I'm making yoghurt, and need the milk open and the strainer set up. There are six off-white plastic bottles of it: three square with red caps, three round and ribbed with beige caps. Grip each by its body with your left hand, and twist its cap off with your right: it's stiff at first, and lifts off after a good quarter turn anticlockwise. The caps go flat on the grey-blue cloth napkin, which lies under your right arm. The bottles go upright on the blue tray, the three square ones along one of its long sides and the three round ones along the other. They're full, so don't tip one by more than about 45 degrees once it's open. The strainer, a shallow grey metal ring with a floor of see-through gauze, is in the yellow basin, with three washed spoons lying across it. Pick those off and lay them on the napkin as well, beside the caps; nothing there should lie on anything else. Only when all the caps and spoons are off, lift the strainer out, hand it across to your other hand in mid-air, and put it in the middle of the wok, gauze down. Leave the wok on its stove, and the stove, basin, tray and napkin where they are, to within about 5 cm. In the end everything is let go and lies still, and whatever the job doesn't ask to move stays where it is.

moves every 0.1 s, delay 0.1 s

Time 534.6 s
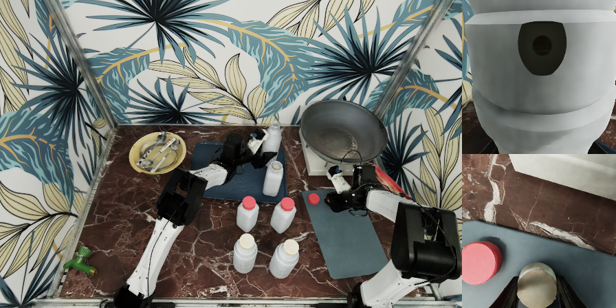C552 R595716370483588545594501535039 L542698416588517545546496412059

L499499509507496498490
L498501509507496498490
L498504509506496499490
L498505509506496499490
L498505509505496499490
L498505509506496499490
L498505509505496499490
L499505508505496499490
L499505508506496499490
L498504508505496499490
L497504506503496500490
L497504505501497501490
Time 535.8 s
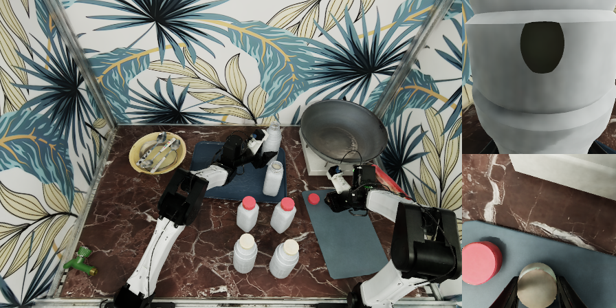C552 R595716370483588545594501535039 L542698417587513547547498412059

L498504503
L499504501
L499504500
L499504500
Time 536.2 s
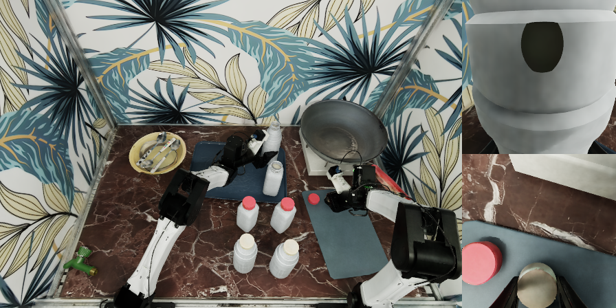C552 R595716370483588545594501535039 L543698417587513548549499413059

L499504500
L499504500
L499504500
L499503500
L499503500
L499504500
L499503500
R500499499500500500520 L499503500499500501531
R500498499500500500520 L499502500499500501531
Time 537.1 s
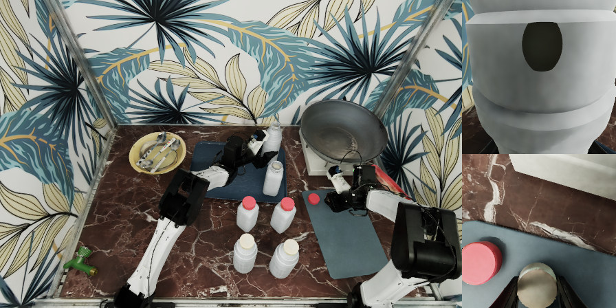C552 R595716370483588545594501535039 L543698417587513548549500413060

R502490494500500500518 L492500496499503501527
R504480491 L487484490503507498500
R503468484499501500500 L479466484506512495500
R500456481500502501500 L476453480508516493500
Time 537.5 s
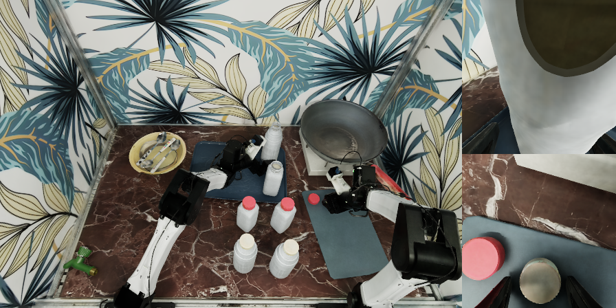C552 R594716368482589542594502535057 L538711416584524549551495414089

R496449481501505501500 L476437476510518490500
R491447482500507501500 L475436474511519490500
R486450483498510502500 L480435468512520489500
R482452483496512502500 L485435463514522489500
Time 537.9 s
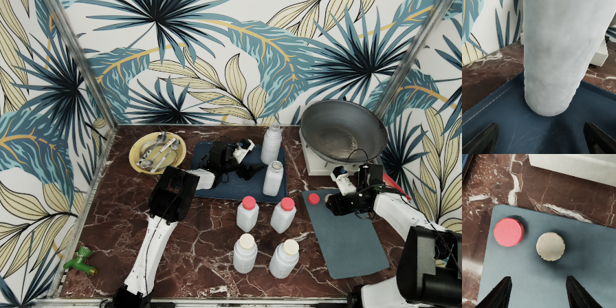C552 R592705361483590540595504531057 L527712411588527540544491411089

R479455482495514503500 L489435460515522489500
R479456480494516503500 L490435458516523488500
R479456480494518503500 L489436459516522488500
R479457479495518503500 L488436459517522488500
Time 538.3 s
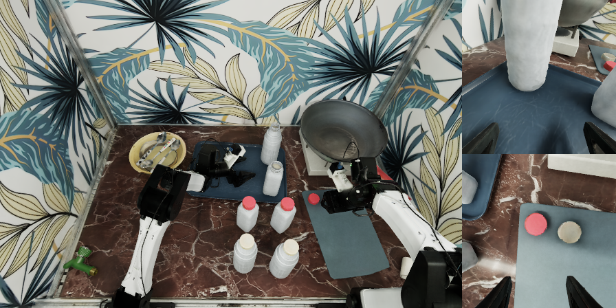C552 R584694355484593534597509522057 L520711401593526528532486406089

R478458479495519503500 L487437459517521488500
R477458479495519503500 L486437459518521487500
R476459479496519503500 L486438459519520487500
R477460480496519503500 L486440459519520487500
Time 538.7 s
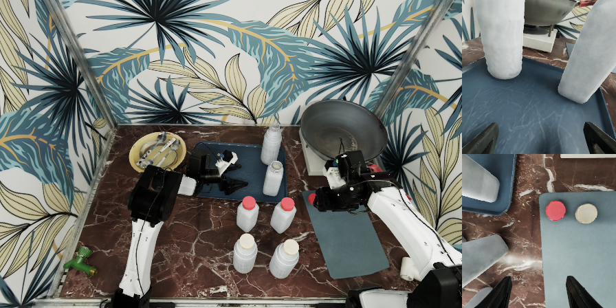C552 R574685349485595528599513509057 L514709390596522517521483404089

R476462479496519503500 L486442458519520487500
R476462479496520503500 L486444458519519487500
R475465480496520503500 L486446457518518488500
R475469480495520503500 L486448457518518488500
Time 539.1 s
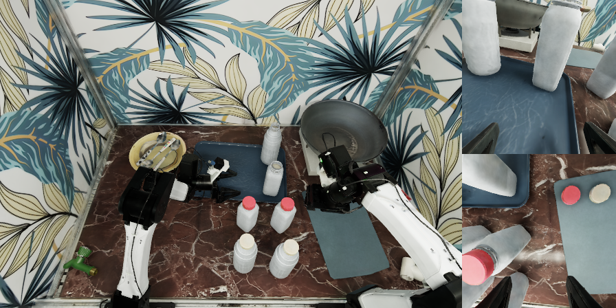C552 R564675342486596524599516496057 L508707379598518507510483402089

R474472480495520503500 L487450457518517488500
R473472480495519503500 L487453456517516488500
R472473480496519503500 L488456454516514489500
R472474481497519503500 L489457455517513490500
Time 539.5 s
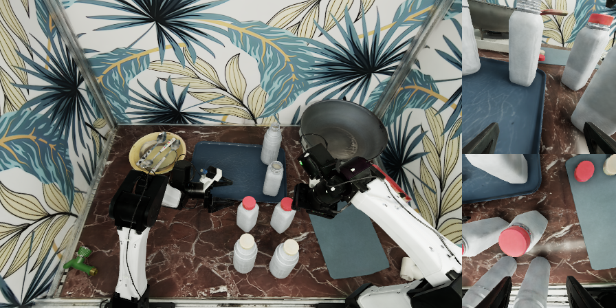C552 R552669336486597518597517482057 L504705368599514500502483401089

R472477481497520503500 L491457456518511490500
R472478482497520503500 L492458457518510491500
R471479483497519503500 L494462456516509491500
R470479483498519503500 L495463457517509492500
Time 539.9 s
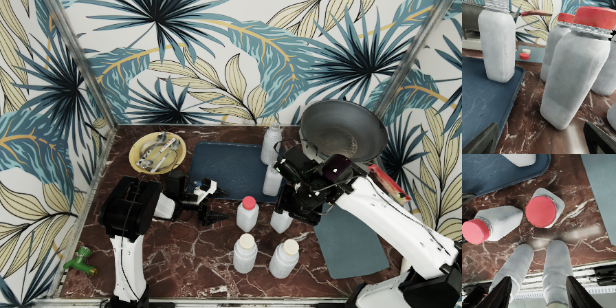C552 R540664329486598513593517469057 L500704355599513497499483401089

R469480483498519503500 L497464457517509492500
R469481483498519504500 L499464457517509492500
R471483482497519504500 L502467456516509492500
R472484482497519504500 L503470458516509492500
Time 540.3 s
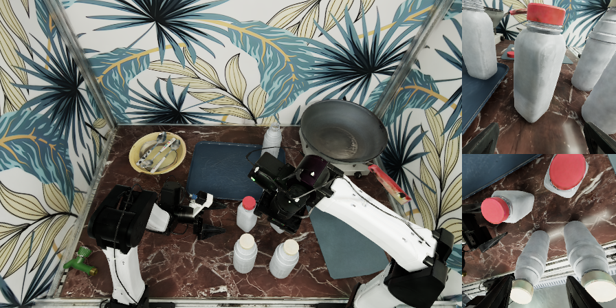C552 R527661323485598510588518456057 L498703343599513496498484401089

R482486487498515503500 L505470470516508492500
R484488488498514503500 L506469475516508492500
R487490488498513503500 L506470478515507493500
R485490487498511503500 L506471476514508493500
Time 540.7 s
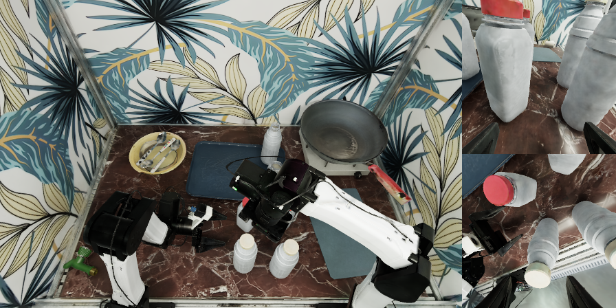C552 R519660318485599508582517445057 L499703334599513493495486401089

R488490489498509503500 L505471480514507493500
R492494493498508502500 L505473483513507493500
R495497495498507500500 L505474484513507493500
R497498495499505499500 L506474484513507493500
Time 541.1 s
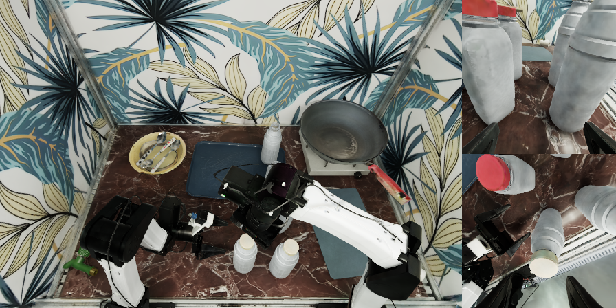C552 R514661315485599506577515439057 L499703328599513491493487401089

R497498495499504499500 L506474485513507492500
R498497496499504500500 L506474486513507492500
R498496497499504500500 L505473487513507492500
R497496497500503500500 L505474487512507492500
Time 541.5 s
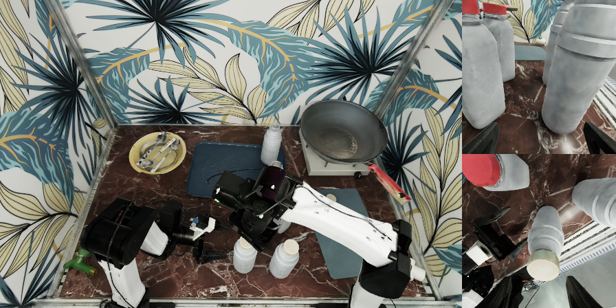C552 R513663313488599504576511436057 L501703325598514489491488401089

R498495497 L504474489511507492500
R500493497 L504474492512506492500
R501491499 L503473494512506492500
R502491500 L503474494512506492500
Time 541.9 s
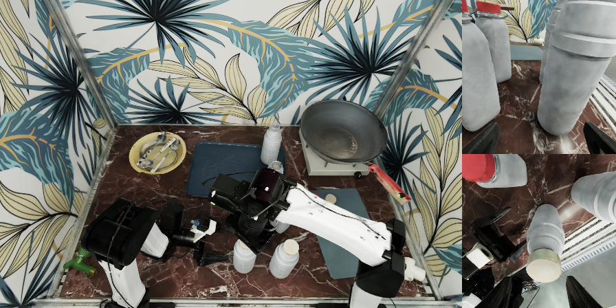C552 R512665313490599503575509435057 L501703323598514488490488401089

R502491500 L503474494511506492500
R502491500 L503474494511506492500
R502491500 L502476494510506493500
R502492500 L501481495508505494500
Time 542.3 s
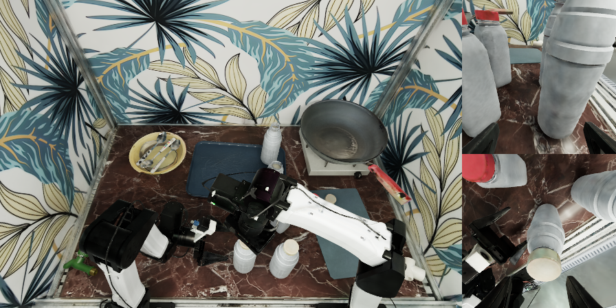C552 R511664312490599503575510434057 L502700323598512487488492401089

R502494500 L500488496505504496500
R502495500 L500495497503502498500
R502496501 L500499498
R502496501
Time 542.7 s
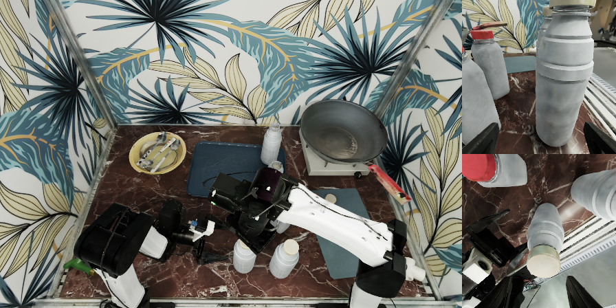C552 R512663312489599503574510434057 L502696322598509484484498401089

R502497501
R501498501
hold
hold
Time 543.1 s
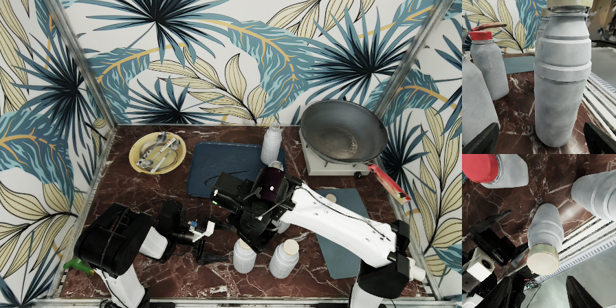C552 R512662312488599504574511434057 L502696321598509484484499401089

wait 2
L504502498500501500500
L507503495500502501500
L512504491500504501500
L514506491499504502500
